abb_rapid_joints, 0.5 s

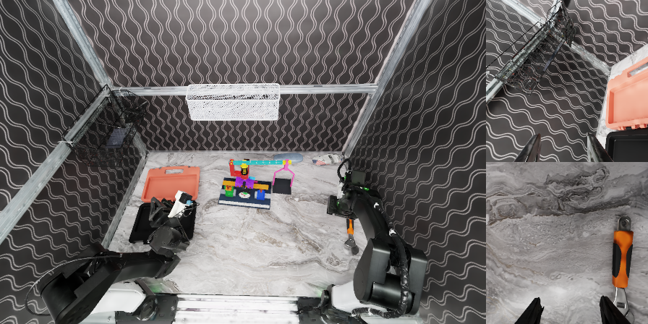R joints -14 86 62 -46 0 0, 323 -387 114, 32 -8 -94, -24 -97 0, 52. L joints -37 80 13 81 -72 70, 295 285 220, 81 59 8, 38 -42 -83, 43. Camera -82 -44 870, 66 4 -75, 3 -100 -3
T_ROB_R: MoveAbsJ [-14.0,86.2,62.1,-46.0,-0.2,-0.1], vmax, fine, tool0;
T_ROB_R: g_MoveTo 52.2;
T_ROB_L: MoveAbsJ [-37.5,79.5,13.3,81.5,-72.2,69.9], vmax, fine, tool0;
T_ROB_L: g_MoveTo 43.4;

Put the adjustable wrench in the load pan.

T_ROB_R: MoveAbsJ [-25.2,99.8,72.3,-56.9,-1.5,-11.3], vmax, fine, tool0;
T_ROB_R: g_MoveTo 52.7;
T_ROB_L: g_MoveTo 43.5;
